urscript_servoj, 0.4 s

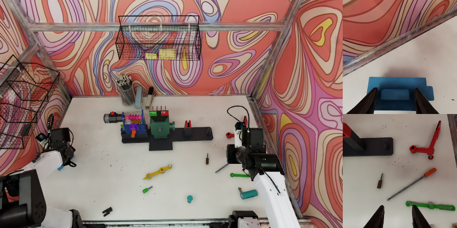R joints -1 53 51 -50 0 -1, 256 -309 183, 61 0 -79, -1 -100 -1, 39. L joints 13 83 41 -13 -30 -35, 308 462 76, 37 60 -71, 85 -53 -1, 52. Camera -129 -56 880, 64 0 -77, -1 -100 0
servoj([-0.0104, 0.9225, 0.8830, -0.8776, -0.0071, -0.0120]) # right
rq_move(149) # right
servoj([0.2222, 1.4424, 0.7139, -0.2272, -0.5322, -0.6140]) # left
rq_move(112) # left

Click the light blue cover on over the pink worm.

rq_move(150) # right
servoj([0.2224, 1.4424, 0.7107, -0.2232, -0.5259, -0.6117]) # left
rq_move(120) # left
